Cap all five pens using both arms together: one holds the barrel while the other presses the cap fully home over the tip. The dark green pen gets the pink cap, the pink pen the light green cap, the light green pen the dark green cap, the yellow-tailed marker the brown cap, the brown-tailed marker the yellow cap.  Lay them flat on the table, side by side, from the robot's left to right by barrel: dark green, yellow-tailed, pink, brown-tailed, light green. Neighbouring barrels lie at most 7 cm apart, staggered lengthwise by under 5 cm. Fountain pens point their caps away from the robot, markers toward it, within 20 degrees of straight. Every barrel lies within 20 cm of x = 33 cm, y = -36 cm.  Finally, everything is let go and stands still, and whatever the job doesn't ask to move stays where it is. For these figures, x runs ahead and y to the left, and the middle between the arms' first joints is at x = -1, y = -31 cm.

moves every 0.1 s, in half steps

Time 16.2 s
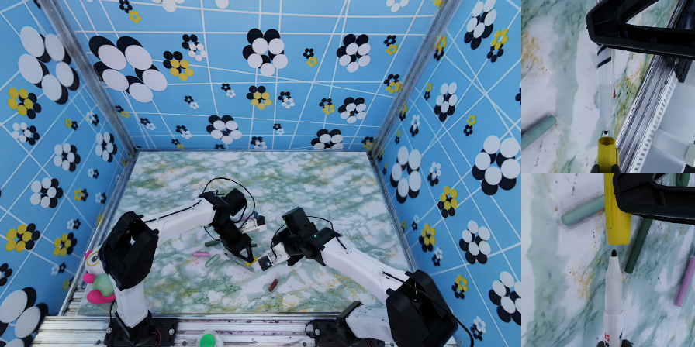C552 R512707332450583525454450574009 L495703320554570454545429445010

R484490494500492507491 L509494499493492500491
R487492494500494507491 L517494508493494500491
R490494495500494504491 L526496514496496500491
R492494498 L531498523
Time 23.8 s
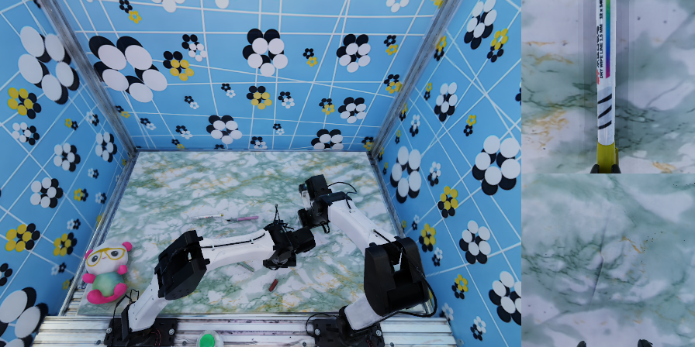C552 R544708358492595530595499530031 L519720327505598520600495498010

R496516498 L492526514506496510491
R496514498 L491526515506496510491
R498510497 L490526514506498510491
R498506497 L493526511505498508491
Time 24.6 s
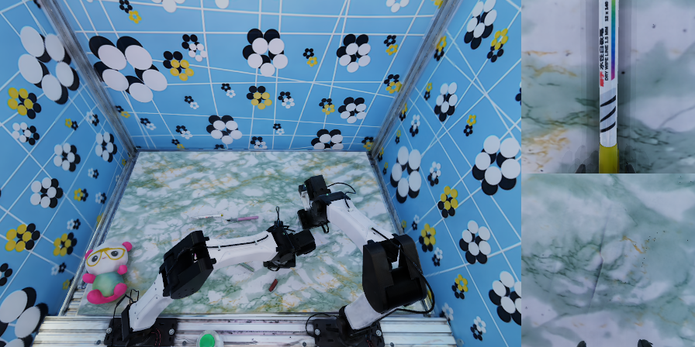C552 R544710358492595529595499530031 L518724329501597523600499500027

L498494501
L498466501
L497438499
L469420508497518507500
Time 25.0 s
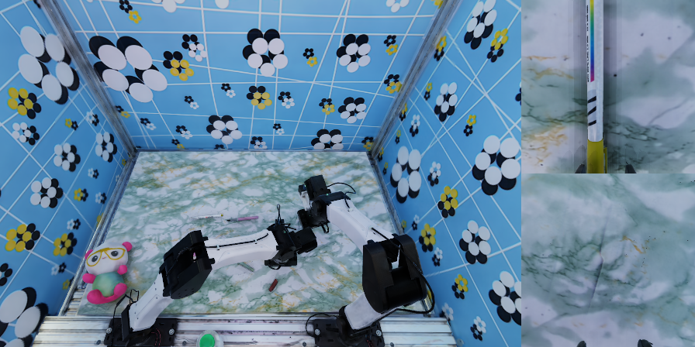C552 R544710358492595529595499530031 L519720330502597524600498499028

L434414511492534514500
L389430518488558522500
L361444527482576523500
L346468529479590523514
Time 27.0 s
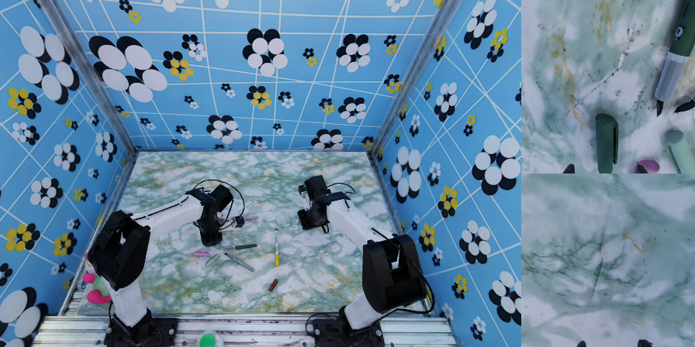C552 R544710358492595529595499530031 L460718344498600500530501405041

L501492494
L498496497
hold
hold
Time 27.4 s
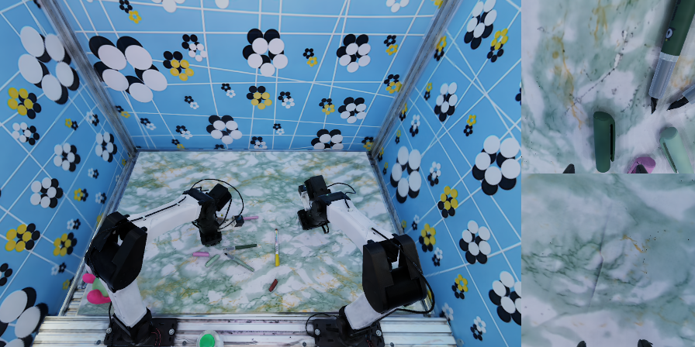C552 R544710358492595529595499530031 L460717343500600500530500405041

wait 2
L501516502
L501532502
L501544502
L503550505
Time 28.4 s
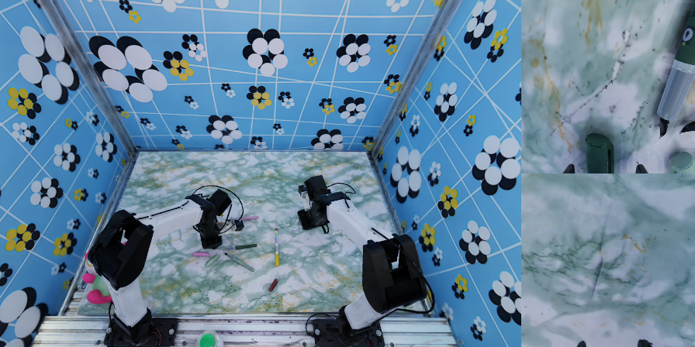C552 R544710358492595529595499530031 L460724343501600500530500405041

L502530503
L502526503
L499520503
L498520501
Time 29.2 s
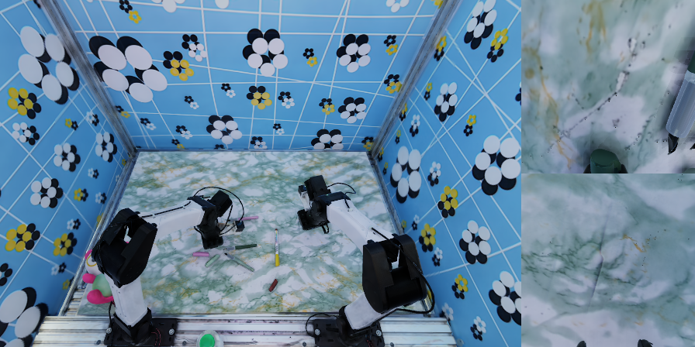C552 R544710358492595529595499530031 L460726343501600500530500405017

L500510500499500503483
L499508498499500503485
R492498479500494500500 L499504498499500503485
R484496460500486500500 L499500498499500503485
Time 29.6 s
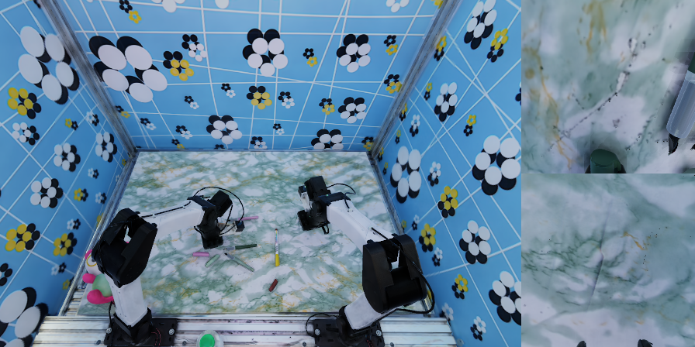C552 R544711356492596527595499531031 L460726343501600500530500405016

R445492431501470502500 L497474499
R403478414505456504500 L497450499
R366474412508446505500 L519420514494484487490
R356480414505444504500 L541392528491466470490
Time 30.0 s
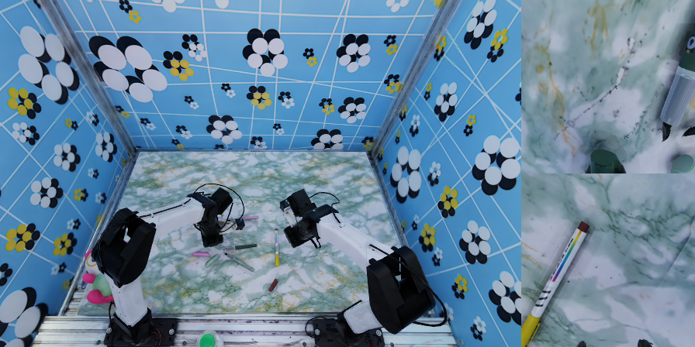C552 R528711342485596524584499554031 L462721345502600499533498406016

R354490422504448502500 L569398546480440449490
R355492431504452502500 L585420548465422437490
R350496446504456502500 L599448544448416429490
R342494463505460504500 L609462542436414425490
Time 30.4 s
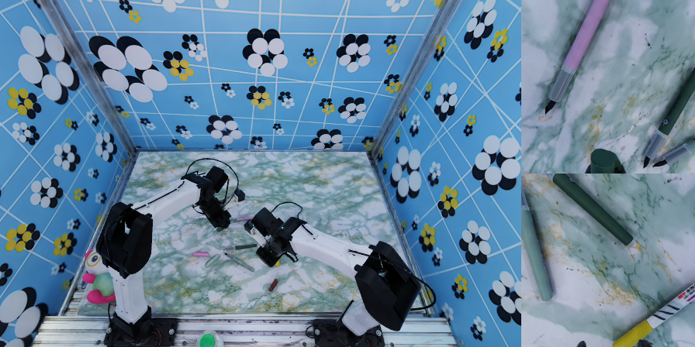C552 R504712328480597516563500578031 L473712356532594492560473425016

R353498481507468507500 L618460544429420424490
R366504495507474507500 L624448554426424421490
R405512508507486507500 L617442558432436427490
R431516515507492507500 L606442556436446432490
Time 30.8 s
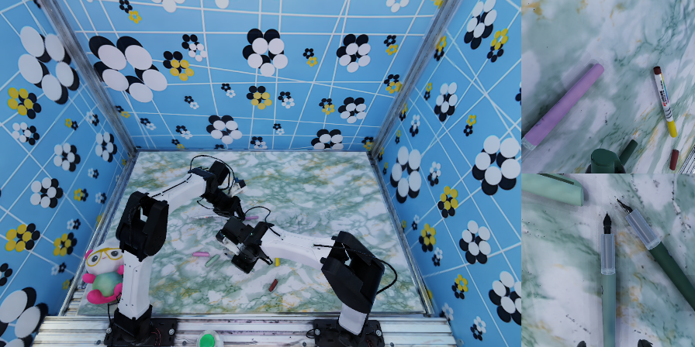C552 R487717324478597513551500586031 L488712363564574481567433467016

R460504516507496507500 L582454543451462446490
R472492515505498508500 L561464533466476458490
R474482514506498510500 L538466523481486470490
R475482513506498510500 L525464517492492479490
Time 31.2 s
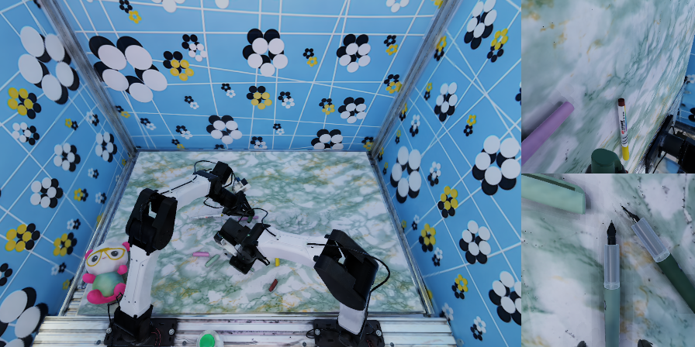C552 R486719325478597513550500586031 L495712367578559478558419490016

R477482512507498507500 L517462515498496485490
R479482511507500507500 L512466511501498487490
R480484510504500507500 L509468511502500489490
R485490507503500505500 L509468511504500491490
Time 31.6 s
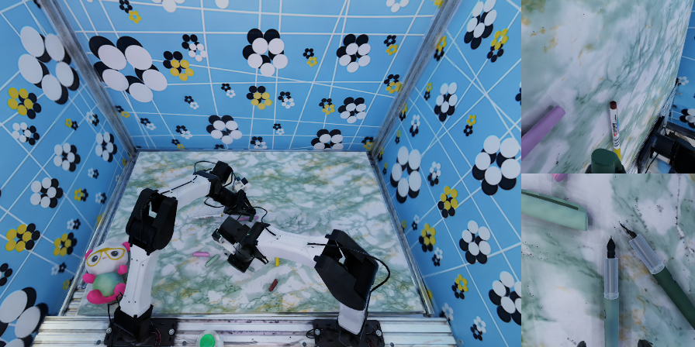C552 R483717326475596515550500587031 L496710368580556478556418492016

R492494503 L508472509503500493490
L504478507503500493490
L502486503
L500492500
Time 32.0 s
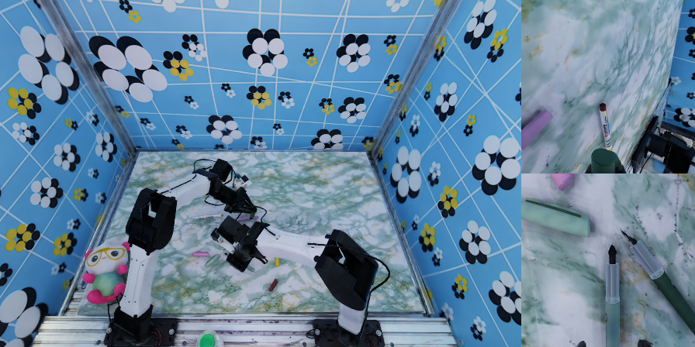C552 R483716326474595515550500587032 L497708369581554479554416492016

L500494500
L500496500
L500496500
L500496500
L499496498
L500496500
L499496498
L499496498
L499496498
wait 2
R503518501 L513500501500496500490
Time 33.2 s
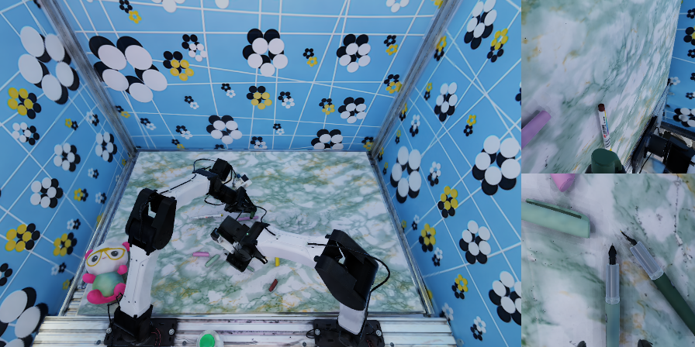C552 R482716326474595515550500587032 L497708369582554479553416491016

R503534501 L527506505498492501490
R503546501 L541512493496488500490
R508558497 L550516482494484502490
R510554496 L540514470495488503490
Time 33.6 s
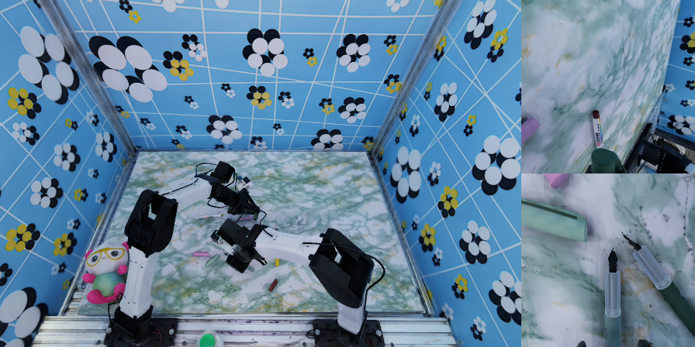C552 R482721327474595515550500587032 L501709367583553481553415497016

R506544498 L526506474499490503490
R504534500 L510500494503492501490
R506532498 L505502504506494501490
R508528497 L504506510504496502490
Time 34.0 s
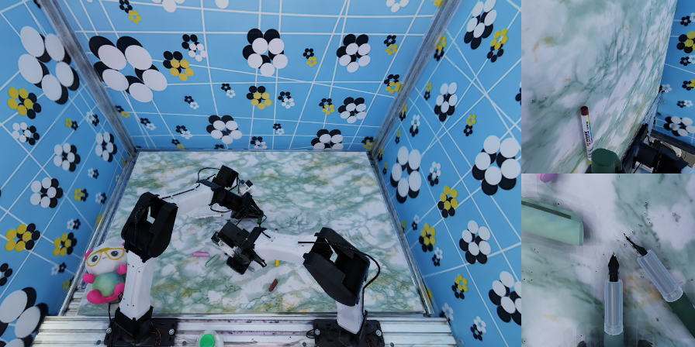C552 R481725327473595516550500587032 L504708364584551483552415498016

R510522496 L503512505
R511518495 L502512503
R511516495 L502512503
R513516494 L501512502
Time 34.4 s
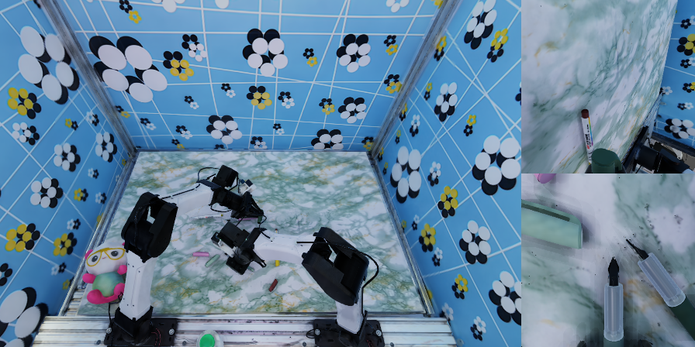C552 R481725327473595516550500587032 L504708365584552484553415498016

R513516494 L501510502
R511514495 L500508500
R510512496 L499508498
R510512496500500496468 L499508498
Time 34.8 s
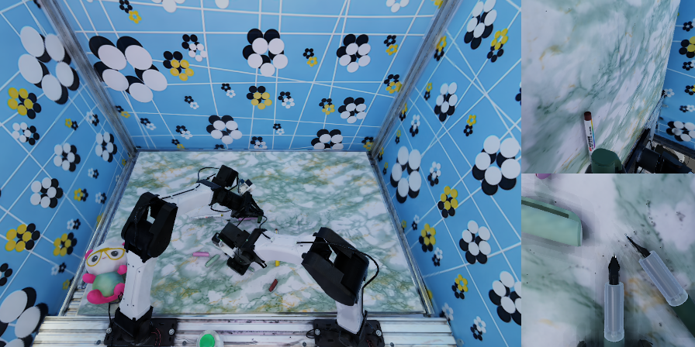C552 R481726327472595516550500587022 L504708365583553485553415498016

R511512495500500496468 L501506497
R513510494498500494487 L501506497
R513510494497500495490 L499506498
R513506494497500495490 L499506498
R513502494497500495490 L501506497
R513476494 L501506497
R513452494 L500504500
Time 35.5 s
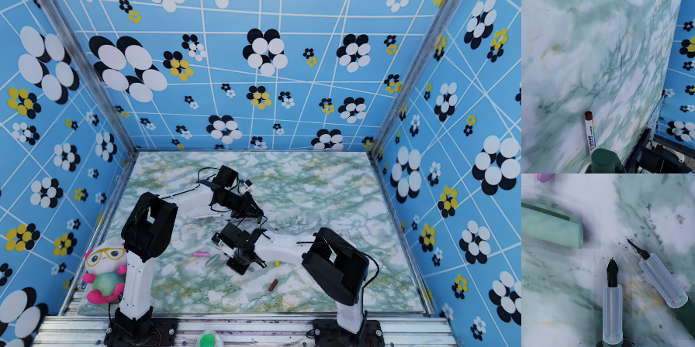C552 R481726327473595516550500587010 L503709365583553485553416498016

R519422497493518500490
R523394502493538507490
R524392511491568520490
R524402520490590530490
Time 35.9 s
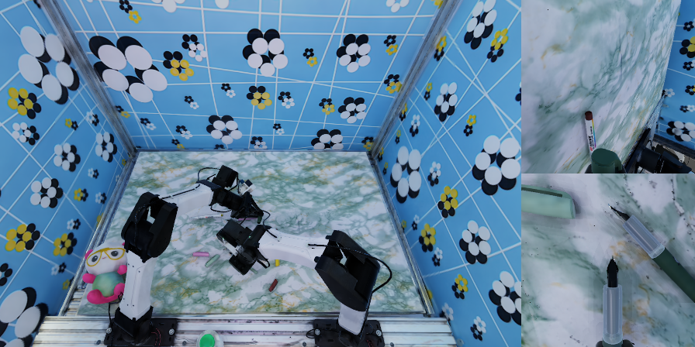C552 R486717325475596515564505577010 L503709365583553485553416498016

R532428527485608533490
R542452525481616533490
R540462527481614533490
R532458532485612536490
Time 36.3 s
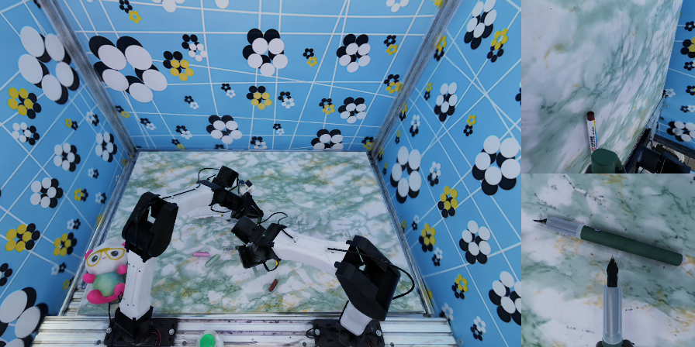C552 R493714326475595518593518533010 L503709365583553485554416498016

R522454543490600537490
R517454549494590535490
R511460555499564529490
R503462557504542521490
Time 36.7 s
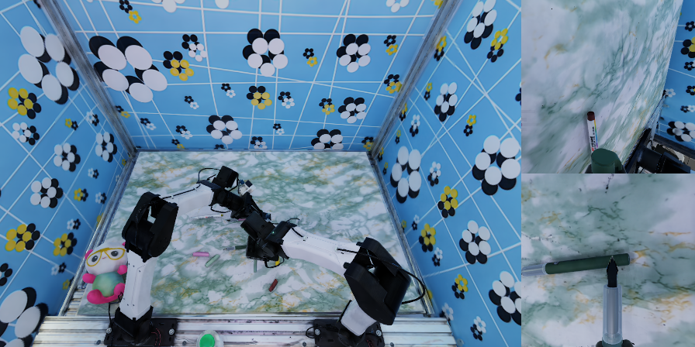C552 R498713331473594522595529493010 L503709365583553485554416498016

R497464544506524517490
R491464531507512512490
R485466521507506512490
R486466519508504509490
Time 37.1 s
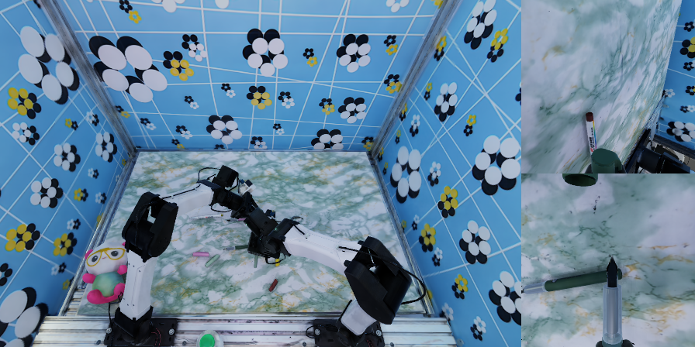C552 R499713334473593524594531487010 L504709365583553485554416498016

R486466519508504509490
R486466519508504509490
R486466519508504509490
R489470516507502507490
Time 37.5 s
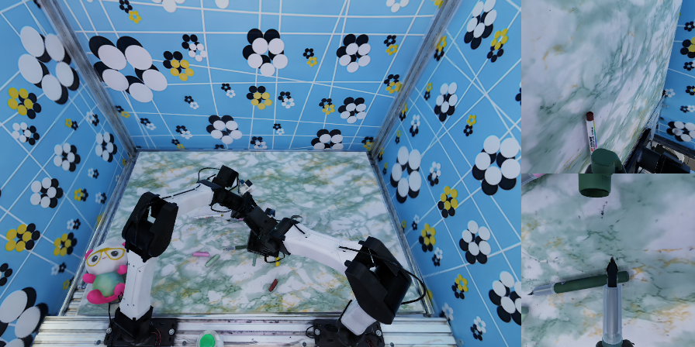C552 R497711335471592525593533486010 L503709365583553485554416498016

R493478511506502506490
R499486506
R499492503
hold
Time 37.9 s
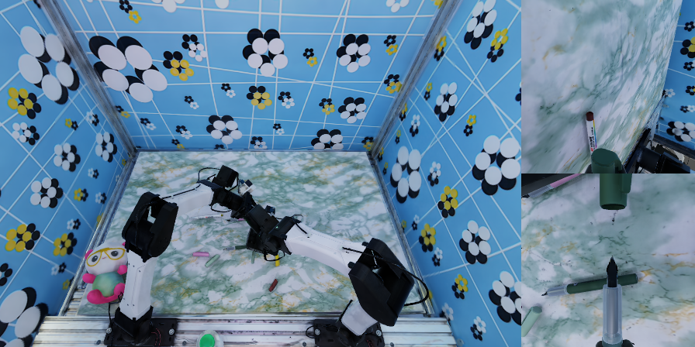C552 R497709336469591527593535486010 L503709365583553485554416498016

hold
hold
R502496511504506500490 L501498490498504497490
R501494521508510502490 L503494482497508495490
R502494518507510503490 L503494482497508495490
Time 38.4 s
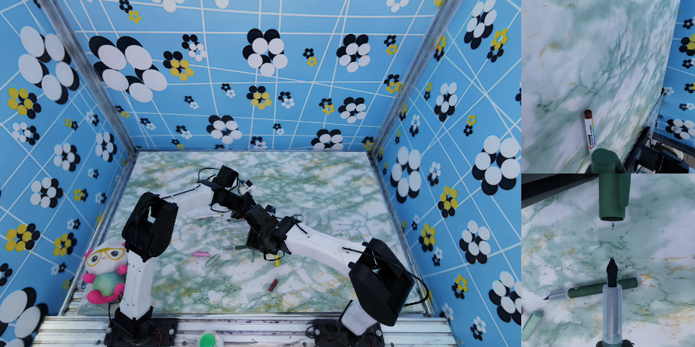C552 R497708337470591530592536485010 L504709364584552483553415498016

R500496512506508501490 L502496485498506497490
R502498506 L501496490
L502498492
L503498493
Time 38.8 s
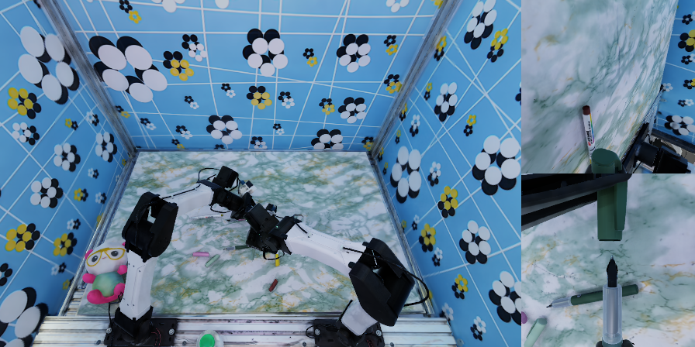C552 R497708338470590532592536483010 L504708363584552482552415498016

L501498494
R499500503 L502498492501504497490
R499498503501502502490 L504496491500504496490
R500498504503504501490 L504494488500506496490
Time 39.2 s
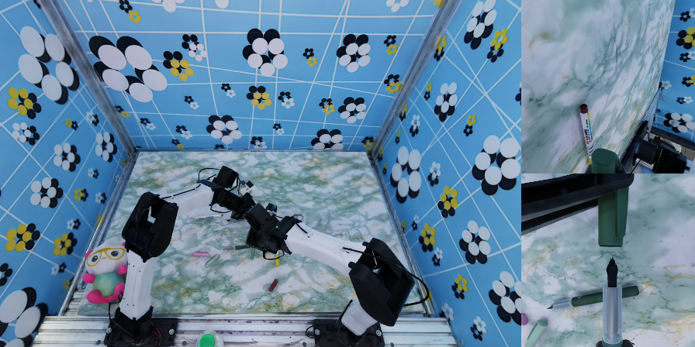C552 R497708339470590533591537482010 L504708363584550481551414497016

R500498507 L503494486500506496490
R502498511503506501490 L502494485500508496490
R502498511503508501490 L502494485500508493490
R501498509503506501490 L497494476504504495490
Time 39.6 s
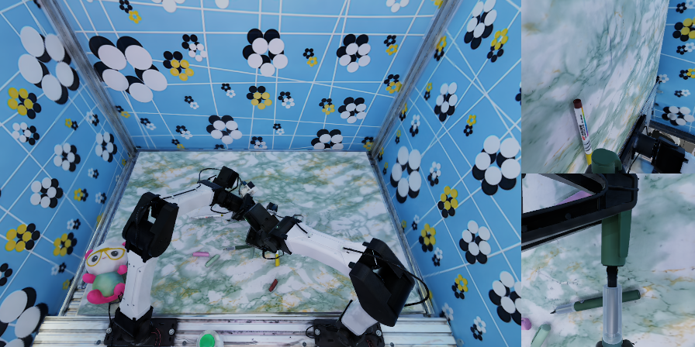C552 R497707340471589534591537480010 L504707361585548478548413495016

R502498506 L494494468507500496490
R500500504 L490496459506498498490
R500498507 L489496460506496501490
R500498507 L488496465502494503490
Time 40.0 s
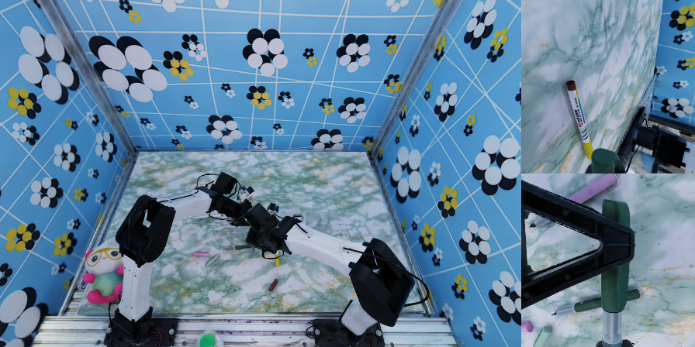C552 R497707340471589534590538477010 L503707355586546478546411493016

R500498507 L489498467502494503490
R500498504 L490500466498496504490
R500498504 L491504470496494505490
R500498504 L491506468493496504490
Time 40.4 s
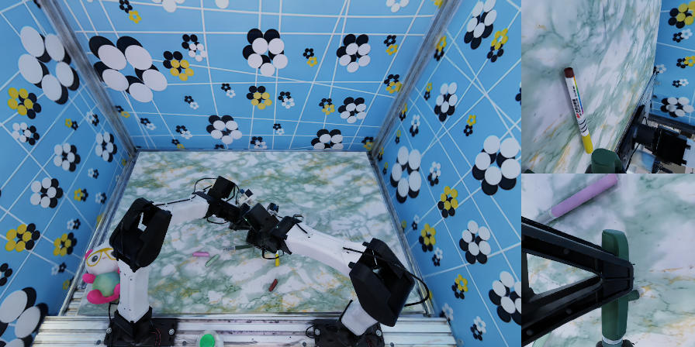C552 R497707340471589535590537479010 L503707352587545479545411493016

R499498506 L490508459492496505490
R500498507 L490510454489498505490
R501498509 L491510451487500506490
R503496512 L494510457489502505490
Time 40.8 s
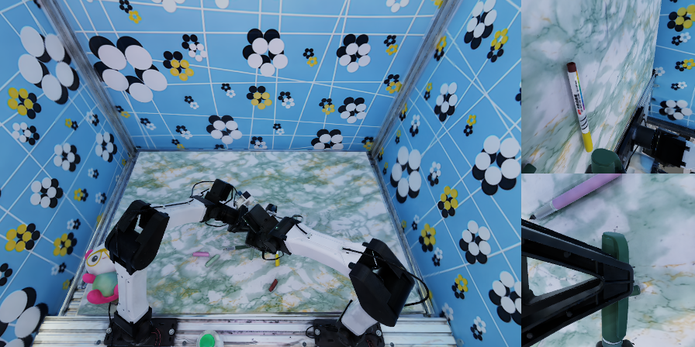C552 R497708339471590533591537481010 L502707350587545481545411495016

R503496512504506502490 L495510458490502506490
R501496513504506502490 L497506473492504505490
R501496513504506502490 L500502488494504506490
R501496513504506502490 L501498502499504506490
